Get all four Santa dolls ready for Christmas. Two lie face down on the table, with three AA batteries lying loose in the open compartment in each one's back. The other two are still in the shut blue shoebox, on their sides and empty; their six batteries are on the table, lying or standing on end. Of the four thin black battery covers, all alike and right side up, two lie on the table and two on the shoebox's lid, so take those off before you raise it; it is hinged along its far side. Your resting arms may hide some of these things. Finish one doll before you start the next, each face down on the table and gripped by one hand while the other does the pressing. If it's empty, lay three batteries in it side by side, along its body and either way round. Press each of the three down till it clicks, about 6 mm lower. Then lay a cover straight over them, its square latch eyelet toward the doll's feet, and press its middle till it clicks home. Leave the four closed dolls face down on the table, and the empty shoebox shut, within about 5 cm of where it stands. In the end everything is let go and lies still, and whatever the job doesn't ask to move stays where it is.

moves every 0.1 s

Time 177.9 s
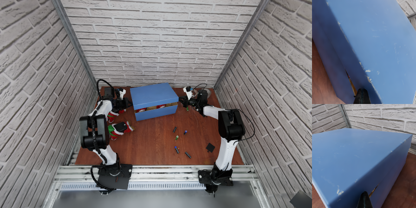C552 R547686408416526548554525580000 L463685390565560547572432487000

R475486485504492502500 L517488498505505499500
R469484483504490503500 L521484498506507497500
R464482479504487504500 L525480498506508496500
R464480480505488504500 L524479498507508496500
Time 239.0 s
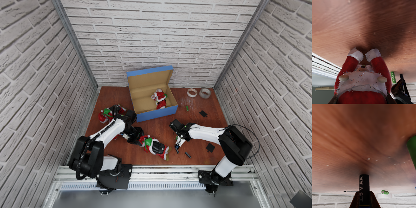C552 R562715350531583546417500556014 L486701325554582483530499595048

R499500499499500500494
R499500499499500500495
R499500499499500500495
R499491499499500500506
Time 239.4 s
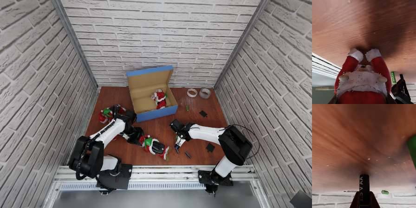C552 R562715350531583546417500556013 L486701325554582483530499595048

R499481499
R499477499
R498474501
R498477502
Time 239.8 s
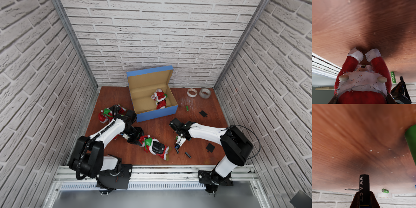C552 R562712350532584544417502556013 L486701325554582483530499595048

R499482501
R499487501
R498488502502500502500
R498488503503500502500
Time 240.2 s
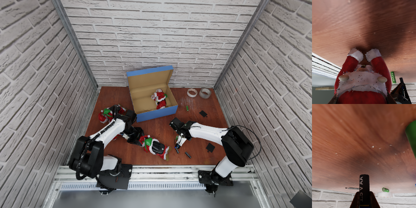C552 R563711349532584543417503556013 L486701325554582483530499595048

R497488503503500502500
R498489503503500502500
R498493503
R499497501
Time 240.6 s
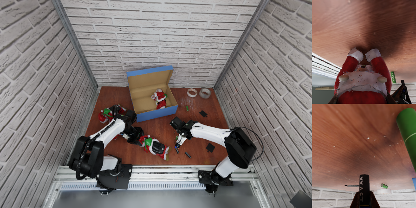C552 R562708350530584545417500556013 L486701325554582483530499595048

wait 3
R496496498499502505500
R491493496497505509500
R484488492495508516500
R480486489494511521500
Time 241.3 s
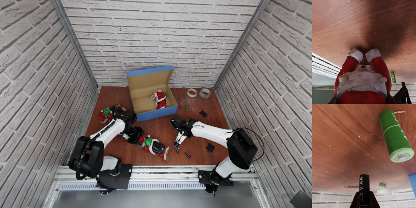C552 R559705349525587543419494559013 L486701325554582483530499595048

R479486485492512523500
R478487483491513524500
R476489482490513525500
R475490481489513526500
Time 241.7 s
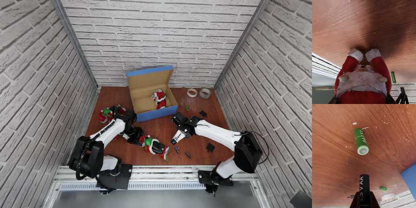C552 R553700346509593536429481568013 L486701325554582483530499595048

R473492480489513526500
R470492480489513527500
R467493480490513527500
R466493480490513528500
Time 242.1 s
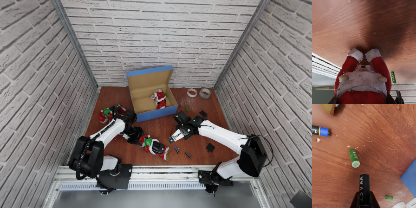C552 R547697341492596528444472578013 L486701325554582483530499595048

R465494481490513528500
R465496480489513528500
R464498479489512528500
R463497479489512529500
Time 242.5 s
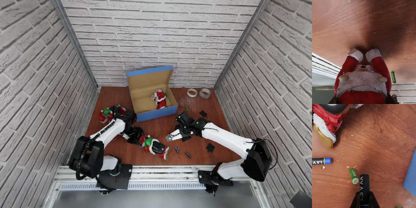C552 R540694336473594523462468587013 L486701325554582483530499595048

R462495479490512529500
R461493481490512530500
R460492482491512530500
R461491483491513531500
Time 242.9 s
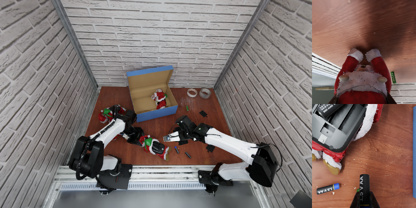C552 R532694330455587521481468593013 L486701325554582483530499595048

R460489484491513531500
R460486485491513532500
R460484486491512532500
R461483486492512532500
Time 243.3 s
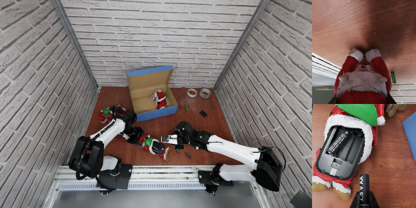C552 R524693324439576522500473596013 L486701325554582483530499595048

R462481486492512532500
R464479487493512533500
R467478489493513533500
R469478490494513532500
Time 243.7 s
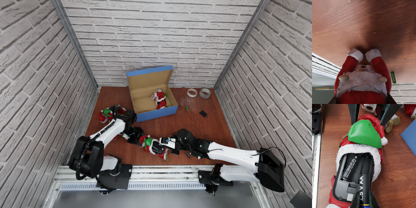C552 R517692318425562524516483597013 L486701325554582483530499595048

R470481494495512530500
R471484498496511528500
R476491504498509522500
R481497506499507517500
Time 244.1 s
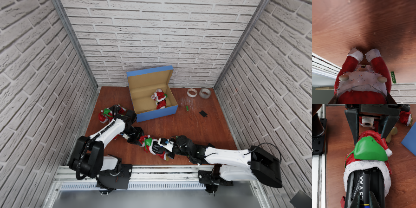C552 R510693316418550528527492596013 L486701325554582483530499595048

R486497505501504513500
R488496503501502511500
R490497502502501510500
R491499501501500508500
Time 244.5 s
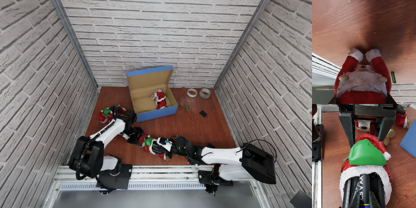C552 R508694317416545530531493595013 L486701325554582483530499595048

R493502500501500507500
R493502500501500506500
R495501499501500506500
R495499499501499506500
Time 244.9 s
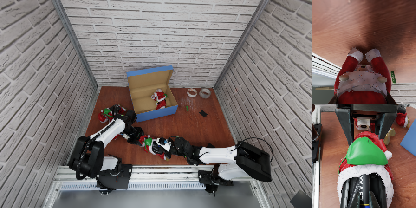C552 R507696318416545531531493595013 L486701325554582483530499595048

R496497498501499506500
R496496498501499505500
R497497498501499505500
R497498498501499504500
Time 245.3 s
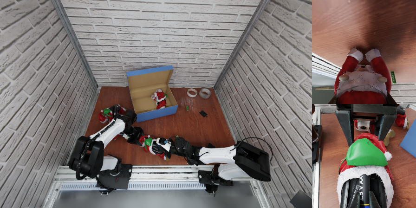C552 R507696318415543531531493595013 L486701325554582483530499595048

R497497498501499504500
R497495498501499504500
R497495498501499503500
R498496499
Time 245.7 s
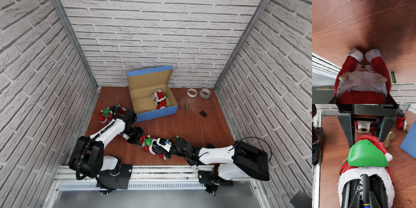C552 R507696318414541531531493595013 L486701325554582483530499595048

R499498500
hold
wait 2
R501501500499501500500
R502501500499502500500
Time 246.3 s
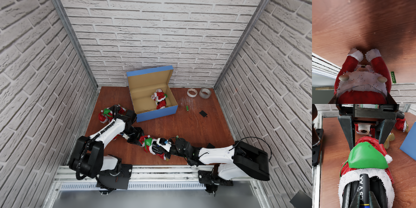C552 R506695318414540531531494595013 L486701325554582483530499595048

R503501500
R504501499499503500500
R503500500
R502499501
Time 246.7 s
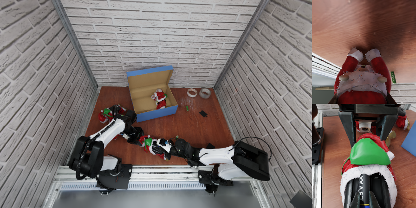C552 R507696317414541531532495595013 L486701325554582483530499595048

R502497502
R502497502
R501497502501501501514
R501497501501501501508
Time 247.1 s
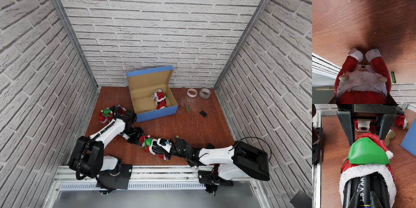C552 R507696317414541532533495594021 L486701325554582483530499595048

R500496501
R501498501
hold
hold
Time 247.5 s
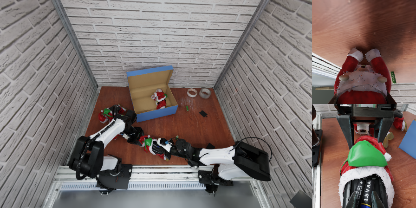C552 R507695317414540533533495594022 L486701325554582483530499595048

hold
R506489498498501500500
R511476496497502499500
R516475500491507498500
R517484505485511495500
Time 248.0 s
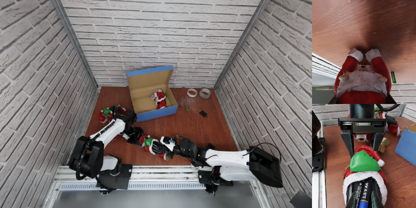C552 R510686317414537535536498593022 L486701325554582483530499595048

R515500509479514491512
R515511510475515489512
R515514510474516489507
R516513512474517491500
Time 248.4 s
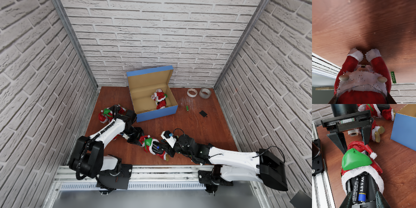C552 R513686319421550536548514586033 L486701325554582483530499595048

R516511511475517492500
R516510511476517492500
R517510511475517492500
R517510510475517492500
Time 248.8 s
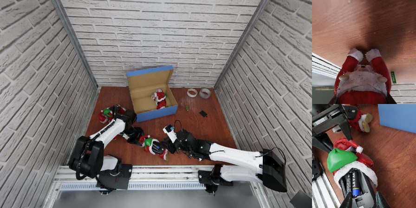C552 R517687323430561537563529572033 L486701325554582483530499595048

R517512509474517492500
R517512506474516492500
R518512505474515493500
R518510505474515493500
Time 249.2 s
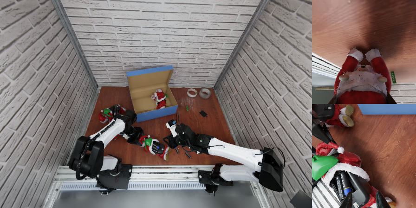C552 R522688327440572535576538552033 L486701325554582483530499595048

R518510504473514494500
R517509503473514494500
R517509501473514494500
R517509500473514494500
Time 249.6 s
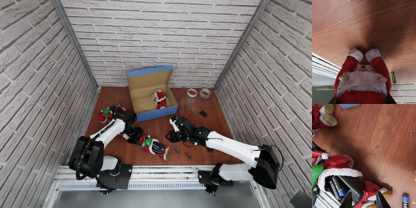C552 R526689331448581527584544530033 L486701325554582483530499595048

R517508500472514494500
R518508500472514494500
R518507499472514494500
R518507497472514494500
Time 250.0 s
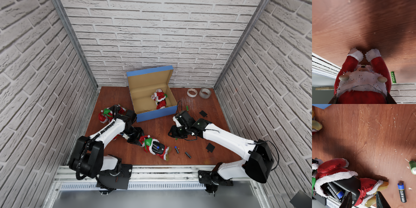C552 R531690334455588516589545506033 L486701325554582483530499595048

R518507496472514494500
R518506496472515495500
R518506496472515495500
R518505496471515495500
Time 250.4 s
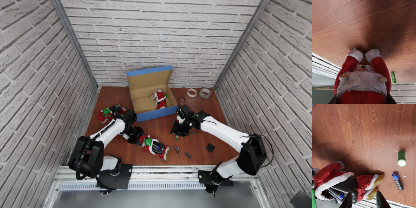C552 R535691337460591504590540482033 L486701325554582483530499595048

R517504496471515495500
R517503495471515495500
R517503494471514495500
R517503493471515495500
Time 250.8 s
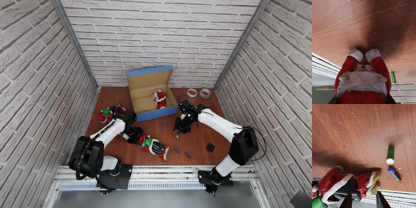C552 R539692341462592491586531460033 L486701325554582483530499595048

R517503493470515496500
R517503492470515496500
R516504492470515496500
R515506491470515496500
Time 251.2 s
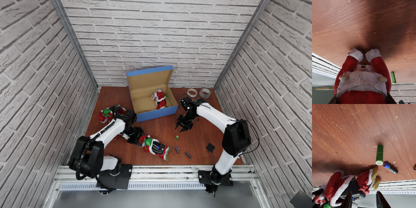C552 R544694344463590477579518442033 L486701325554582483530499595048

R512509488474512497500
R508511487478509497500
R505510486482507498500
R504508487484505499500
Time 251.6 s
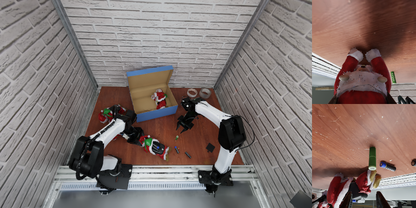C552 R546698344463587469574508434033 L486701325554582483530499595048

R503507488487504499500
R503508487488503499500
R501509486489502499500
R501512486490501499500
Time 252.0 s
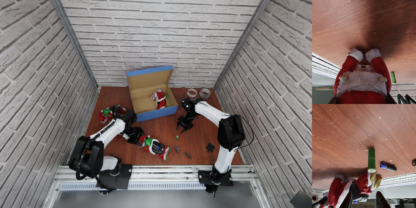C552 R546700344462587468573506432033 L486701325554582483530499595048

R501511486490501499500
R501508487491501500500
R501506488491501500500
R502504488491501500500
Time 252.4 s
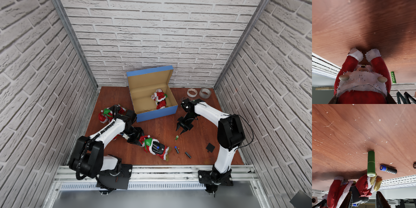C552 R546701343462587468573506431033 L486701325554582483530499595048

R502503488491501499500
R502503488490501499500
R502503488491500499500
R503501490493500499500
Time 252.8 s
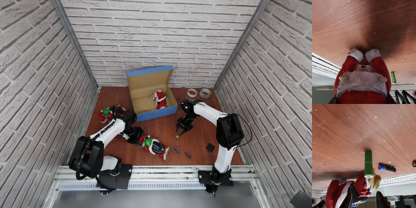C552 R546703342462585463572502431033 L486701325554582483530499595048

R502498493496500500500
R501497496
R500498499
hold
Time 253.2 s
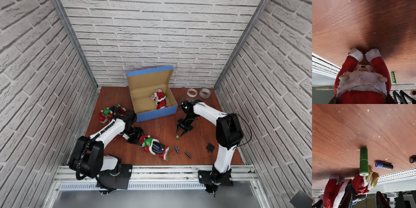C552 R546702340462584460572499431033 L486701325554582483530499595048

hold
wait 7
R499507501
R499514501
R499521500
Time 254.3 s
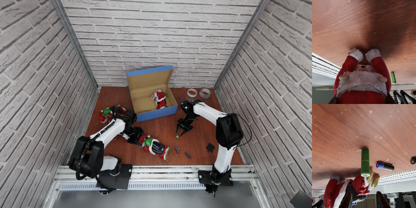C552 R546703340462584461572501431033 L486701325554582483530499595048

R499527498
R499530497
R499529498
R499526499
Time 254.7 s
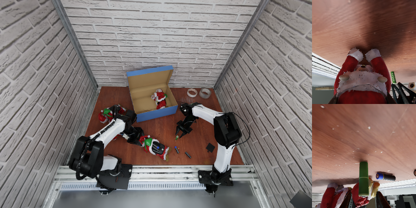C552 R546710340462584461572500431033 L486701325554582483530499595048

R499523499
R498517499
R499511498
R499508498499500499495
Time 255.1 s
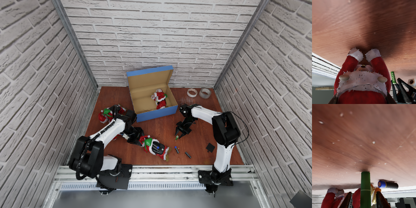C552 R546713340462584462572501431032 L486701325554582483530499595048

R500507497499500499495
R500506496499500499492
R500506496499500499492
R500506496499500499492
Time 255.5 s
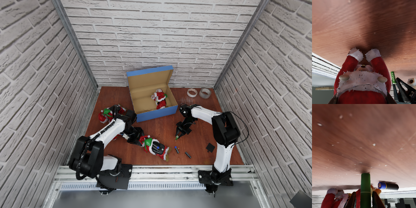C552 R546714340462584462572501431021 L486701325554582483530499595048

R500504497499500499492
R500502498499500499492
R500501499499501499492
R501501500500501499494
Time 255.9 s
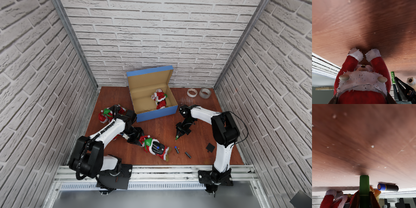C552 R546715340462584461572501431014 L486701325554582483530499595048

R501501500500500500495
R501500500500500500495
R501491499500500500506
R501482499
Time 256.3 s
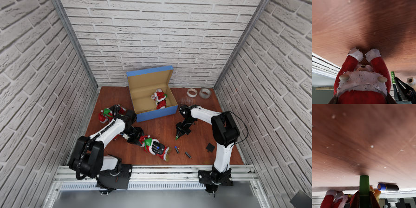C552 R546715340462584461572500431013 L486701325554582483530499595048

R501478499
R500473500
R499475503
R499478503
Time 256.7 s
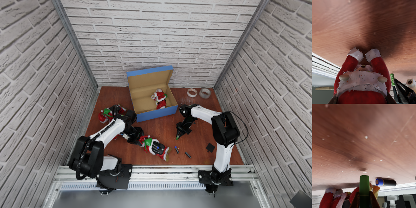C552 R546713339463583459572498431014 L486701325554582483530499595048

R499481502
R499482503
R499483503503500501500
R499483504503500501500
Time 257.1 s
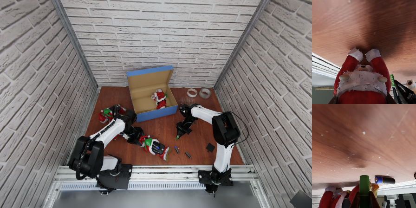C552 R546711339463583459572498431014 L486701325554582483530499595048

R499485504503500501500
R499491502
R500497500
hold
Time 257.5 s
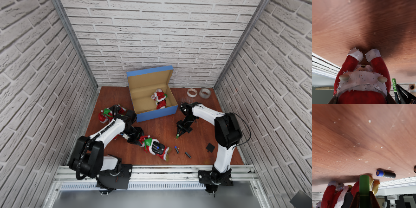C552 R546708339462584461572500431014 L486701325554582483530499595048

hold
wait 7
R498500499504497501500
R495499497509493502500
R491497496515489503500
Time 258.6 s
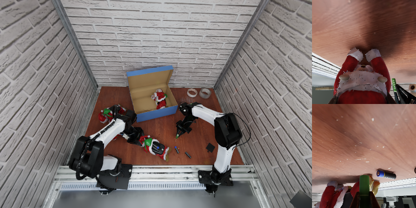C552 R545708339464585462574502433014 L486701325554582483530499595048

R490494494519486504500
R489493495522485505500
R489494497524484506500
R489496498524484506500
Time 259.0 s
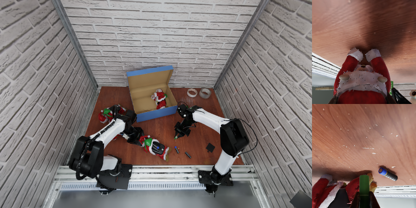C552 R541705335465590474583517446014 L486701325554582483530499595048

R488496500525483506500
R487495502525483506500
R486494502526483506500
R486494503526483506500
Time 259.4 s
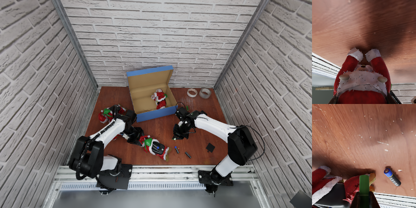C552 R537703332464592487589530466014 L486701325554582483530499595048

R486494503526483506500
R485493504527483506500
R485493504527483507500
R484492504527483507500
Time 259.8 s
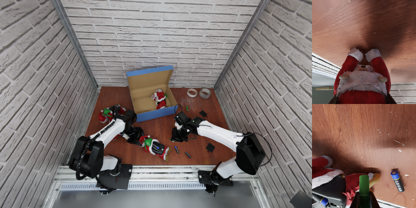C552 R534701329460592499591539489014 L486701325554582483530499595048

R484491505528484507500
R483490506528484507500
R482489506528483508500
R482487507528483508500
